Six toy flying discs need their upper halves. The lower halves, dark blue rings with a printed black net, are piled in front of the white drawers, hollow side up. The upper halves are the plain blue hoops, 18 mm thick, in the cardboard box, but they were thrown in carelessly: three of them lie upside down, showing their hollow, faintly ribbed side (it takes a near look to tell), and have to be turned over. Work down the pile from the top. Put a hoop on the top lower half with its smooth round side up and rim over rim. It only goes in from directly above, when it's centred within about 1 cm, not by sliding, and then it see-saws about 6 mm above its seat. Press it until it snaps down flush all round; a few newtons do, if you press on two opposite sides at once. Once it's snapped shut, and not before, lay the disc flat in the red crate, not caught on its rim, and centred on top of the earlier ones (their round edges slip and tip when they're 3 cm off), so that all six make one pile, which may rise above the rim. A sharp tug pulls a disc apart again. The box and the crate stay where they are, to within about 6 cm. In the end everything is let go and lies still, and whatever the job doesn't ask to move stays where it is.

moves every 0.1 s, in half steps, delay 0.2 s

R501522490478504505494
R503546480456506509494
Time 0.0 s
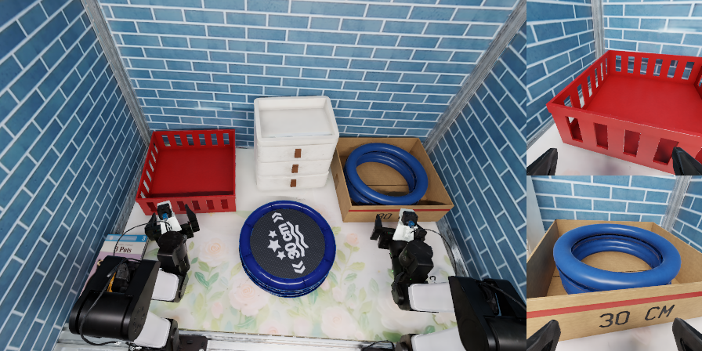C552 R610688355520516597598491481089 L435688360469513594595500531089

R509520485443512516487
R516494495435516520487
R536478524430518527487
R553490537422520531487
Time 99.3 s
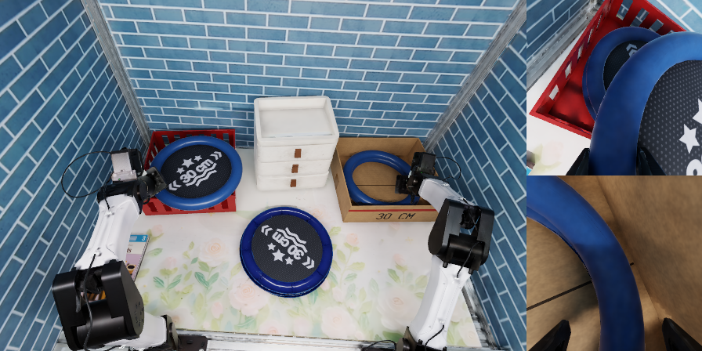C552 R652710400546576547587470462073 L422674382494572569583464543035

R500508504 L466558566500482498490
R498504504 L478554537498486496490
L486546525498490496490
R500498502500500500460 L491530513498492498490
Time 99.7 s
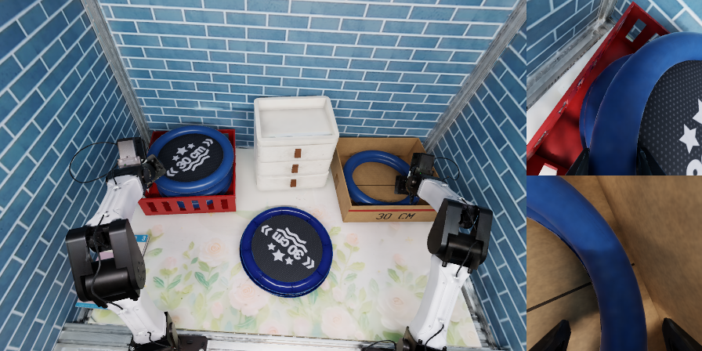C552 R652711401547575546587469462073 L417681393490571569580464549035

R500498500500500500460 L493522509498494498490
R500498500500500502470 L494518504498494498490
R500500500500500502488 L494520502498494496490
R500500500500500502489 L494522502496494496490
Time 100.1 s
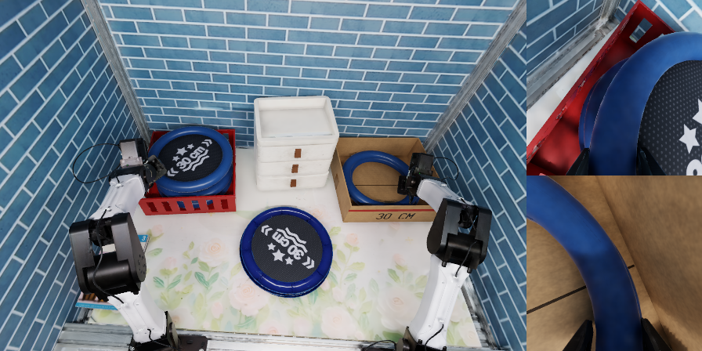C552 R652711401548574547587468462036 L416683395489571569579464550035

R500500500500500502489 L496522500496494496490
L496520500496496498490
R498500498 L498514498
R500494498 L498506498
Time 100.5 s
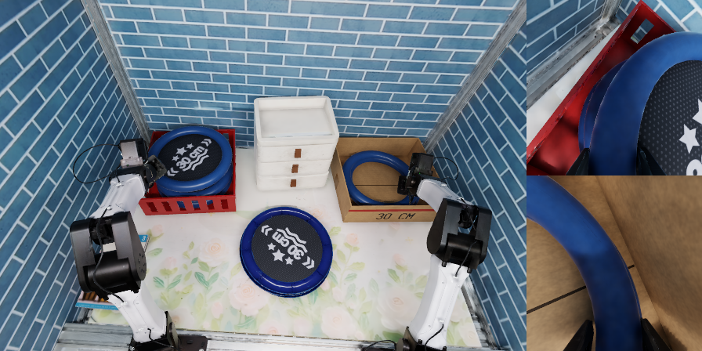C552 R652711401548574547587468462035 L416685396489572568578464551035

R500488496498500502490 L500504498
R500478496 L500504498
R502470496 L500504498
R504464498 L500504498
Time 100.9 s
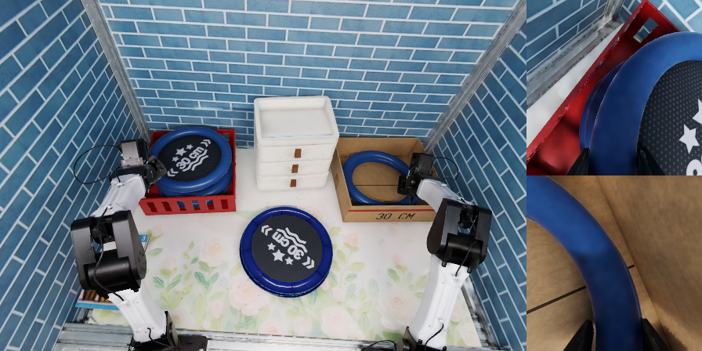C552 R652711401548575546587468462035 L415685396488572568577464552035

R504460500 L500504498
R504462502 L502504498
R502464504 L502504498
R504466504506500500490 L502504498
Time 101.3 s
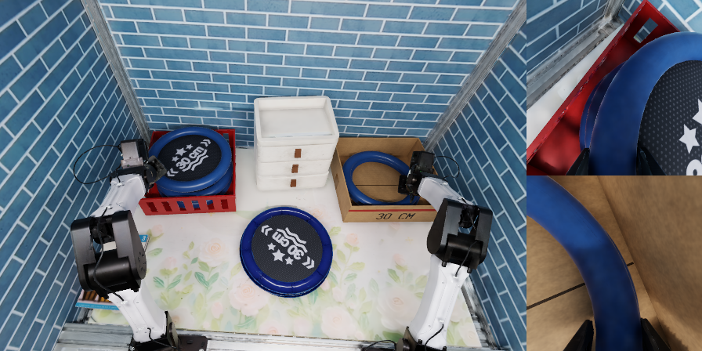C552 R651710400547576544587468463035 L415685396488572568577464552035

R504466506508500499490 L502504498
R504466506508500499490 L502504498
R502466506508500499490 L502504498
R502466506508500499490 L502504498
R502468506508500499490 L502504498
R502470506508500497490 L502504498
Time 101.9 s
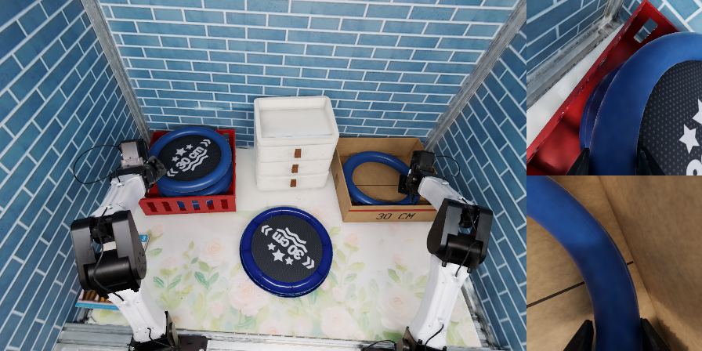C552 R651709400547577544587468463035 L415685396488572568577464552035

R504480506
R504492504
R502502502
R502504502
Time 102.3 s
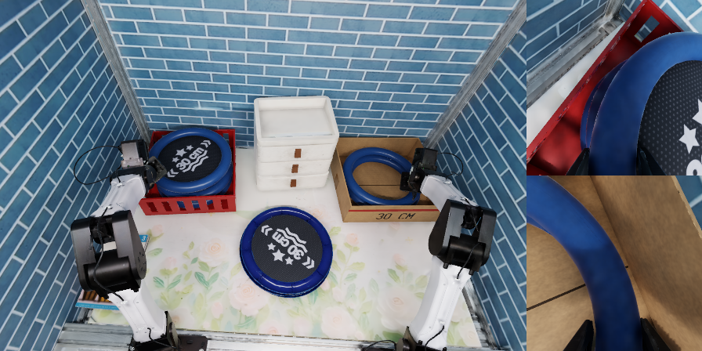C552 R651705401547575546587469462035 L415686395488572568577464552035

R500504502
R500506500
R500508500
R498508498
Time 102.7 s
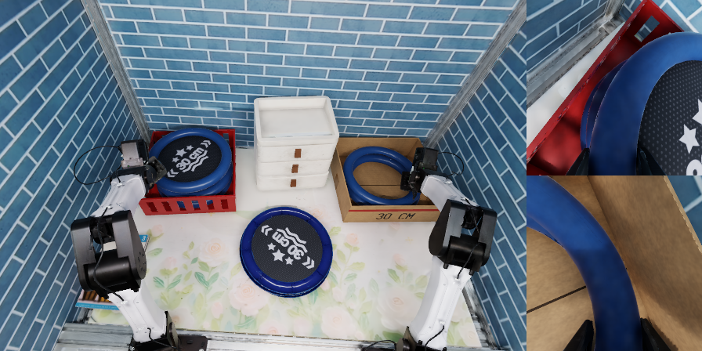C552 R652704401547574547587469462035 L415686395488572568577464552035

R498508498
R498510496
R498510496
R498508496
R500504498
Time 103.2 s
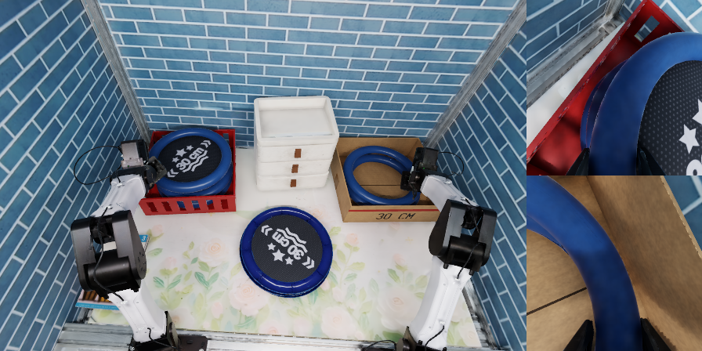C552 R652705401547574547587469462035 L415686395488572568577464552035

R500504500
hold
R500498498496500502490 L498504506
R500496496 L497508512504500500490
R500478494494500502490 L497524522
R500462494494500502490 L498538528
R502432496 L498550528
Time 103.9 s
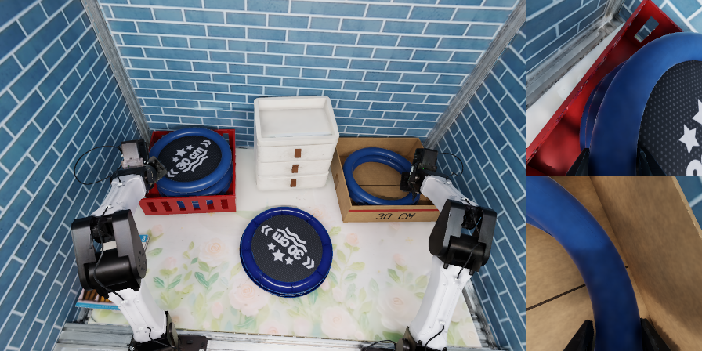C552 R651706400547576546587468463035 L415687397488572569577463552035

R500412496496502500490 L498554526
R498394494 L499540518500500500490
R495384490500500500490 L499526514
R488386477504500500490 L499508510502498500514
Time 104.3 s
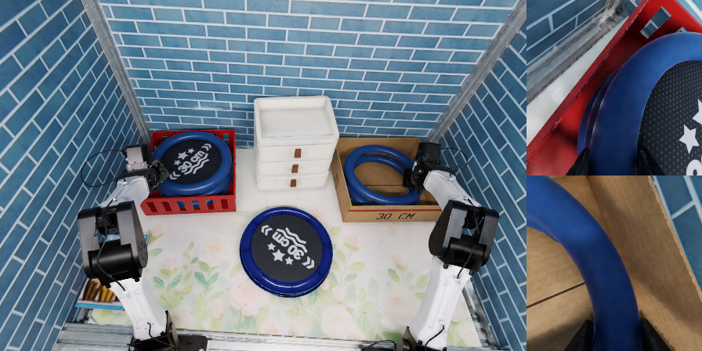C552 R652699401546577544587468463035 L414695400488573568577464552035

R484394465504498500490 L498502506502500500511
R470412444506496500490 L500502502500500498510
R457432427504492500490 L502506494494500498500
R441460400500490500490 L503496486490500497500
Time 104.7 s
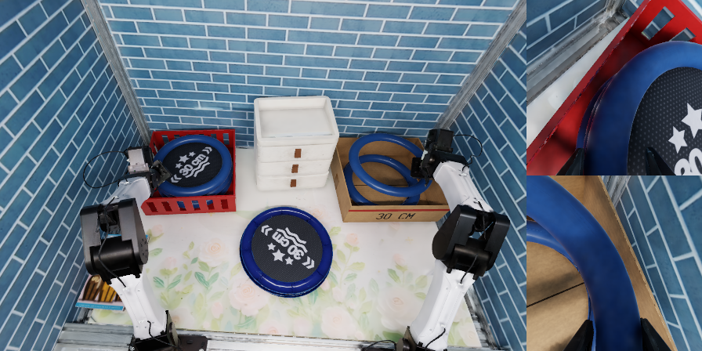C552 R651681398547574547587469462035 L414696401487571569577463552046

R431468396502486500490 L503480482488500497500
R421478393504486500490 L508450473488502499500
R417482395506488500490 L516420467490504501500
R406490408506490500490 L543406447490510505500
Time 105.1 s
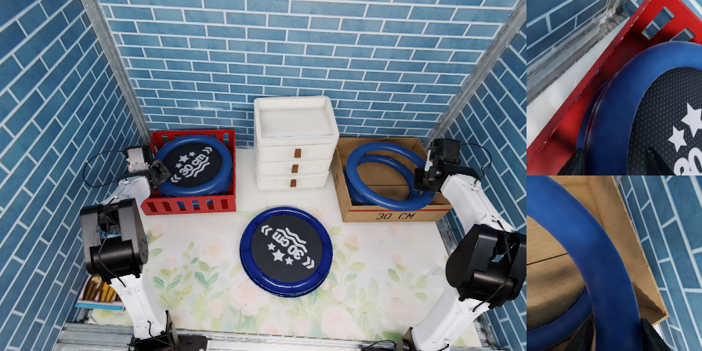C552 R641678377544577547589468467035 L414695401488573568577464552046

R398498418506492500490 L568402435493516511500
R386508435504494502490 L607432413489524515500
R382516444504498500490 L627472391483528519500
R376520450504500500490 L634512373473528520500
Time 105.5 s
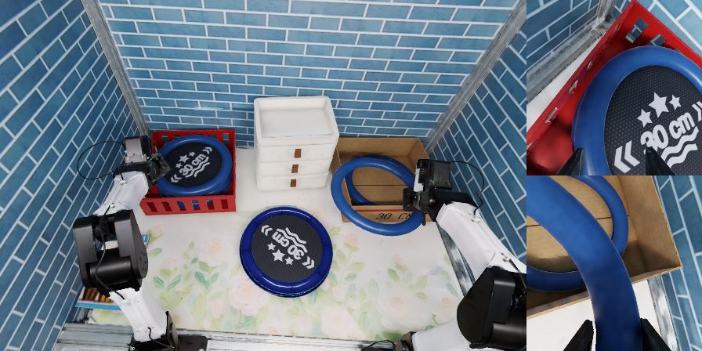C552 R623678362539576552592469476035 L423678396490570571581465546046

R376524448502502500490 L630522371471528522500
R378522448502504500490 L622520374473528524470
R380520448502506500490 L618518372476528526470
R384528447502506500490 L616520372476528526484
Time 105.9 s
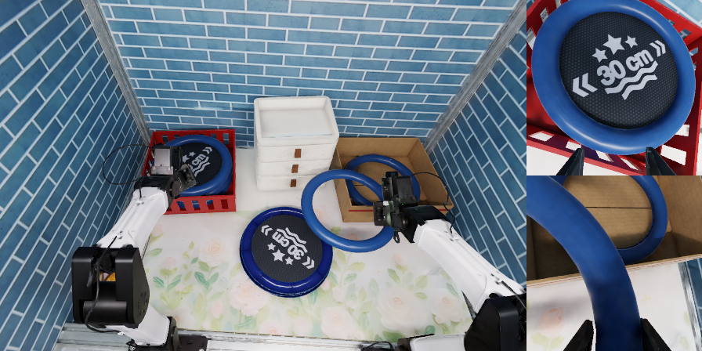C552 R599681355533576556594470484035 L449678379498574567591474532031

R388536447502506500490 L614526372476528528500
R395554451502506498490 L610532375476526528500
R397568455500504496490 L606536375476526530500
R415572459498504494490 L591532386480524527500
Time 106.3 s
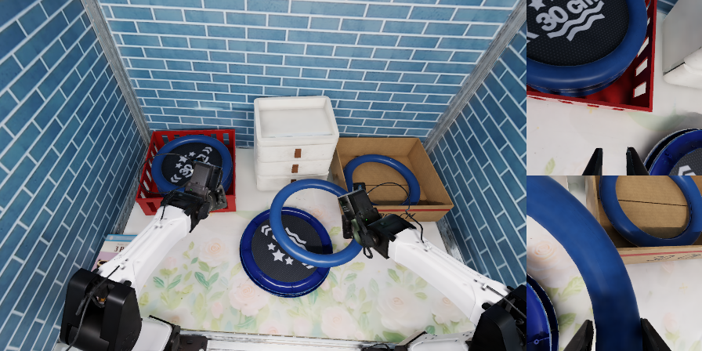C552 R575685348527576560596473490035 L474679363505578562598485511016

R432566468500504494490 L578528399482522527500
R457548479502506494490 L549522427485514523500
R473536486501504492490 L529518450489508519500
R493520492501506492490 L504510472493502514500
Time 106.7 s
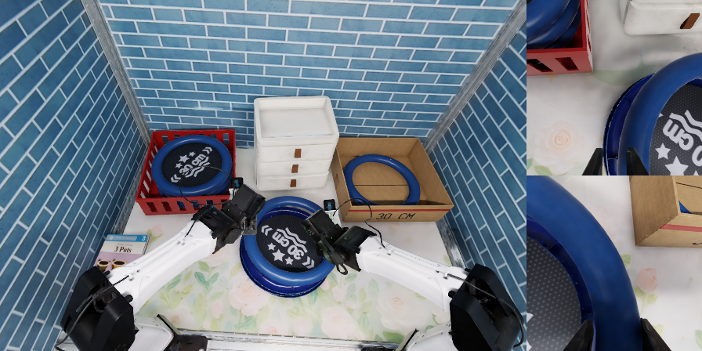C552 R560696342525578558596472496035 L494682348510583555599493492016

R504510498503506492490 L487504485495496512500
R510506501503508492490 L479502491495494512500
R510504501503506492490 L477502491495494512500
R510506499501506490490 L477502491495496512500
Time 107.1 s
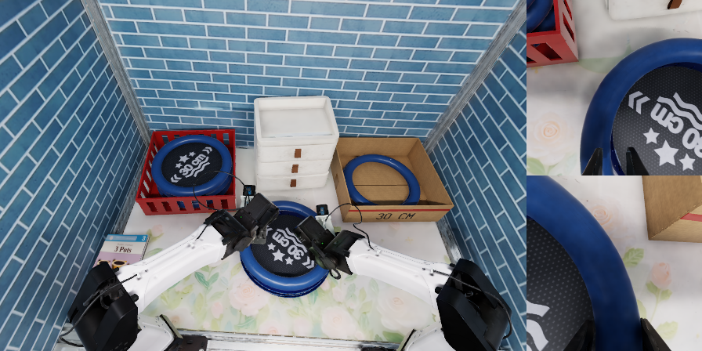C552 R558698341524578558596473496035 L497683345510583554599495490016

R510506499501504490490 L477504491495496512500
R508504499501504492490 L481504491495496510500
R508500499502502494490 L486504493497498508500
R506498500 L490504495496500506500
